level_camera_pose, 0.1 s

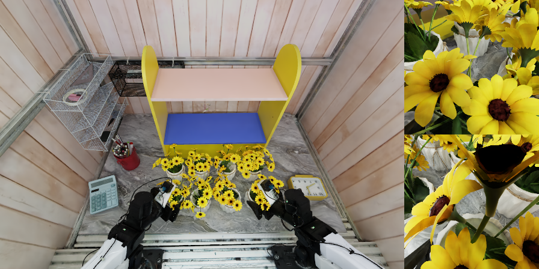R 233 734 267, -52 55 65, 78 0 62, 94. L -118 731 263, 51 53 67, 80 -1 -60, 93. Camera 802, 0 77 64, 100 0 0
R558684317448555565578500562094 L470683316551553567580499440093

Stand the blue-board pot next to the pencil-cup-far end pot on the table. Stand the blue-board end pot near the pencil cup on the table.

R561674314449558564578500562095 L468674312550557565579500439095
